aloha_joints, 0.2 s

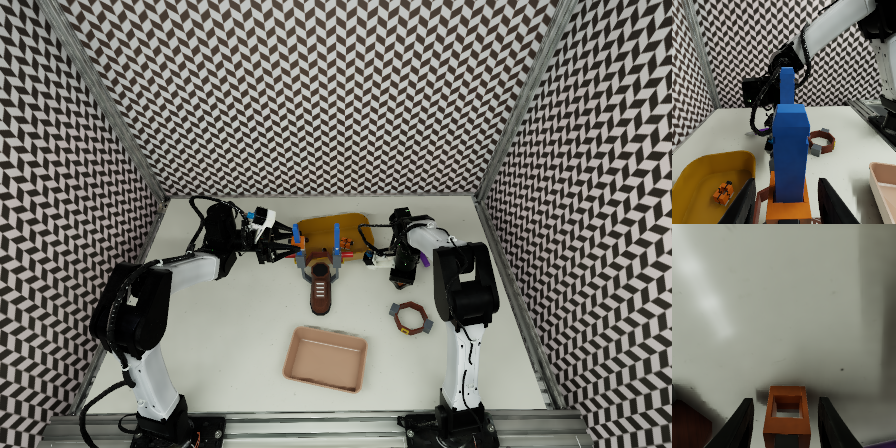R joints 8 120 86 -55 0 -66, 385 -242 20, -1 0 -100, 97 -26 -1, 43. L joints -13 109 63 38 77 10, 381 46 221, -1 -100 -3, -100 1 -2, 43. Camera -114 -56 892, 63 0 -77, -1 -100 -1
[-0.230, 1.899, 1.096, 0.669, 1.342, 0.170, 0.46, 0.141, 2.093, 1.499, -0.963, -0.003, -1.154, 0.46]

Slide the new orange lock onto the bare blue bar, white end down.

[-0.175, 1.885, 1.091, 0.614, 1.399, 0.212, 0.47, 0.141, 2.094, 1.502, -0.963, 0.004, -1.152, 0.41]
